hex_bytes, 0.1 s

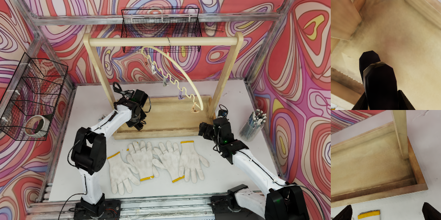R 211 850 463, -12 64 76, 95 30 -10, 93. L -166 893 532, -12 94 33, 81 -10 57, 36. Camera 987, -1 83 55, 100 1 0

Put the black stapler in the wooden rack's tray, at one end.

80080080080080080000080F7F28697ED7D3831FFF
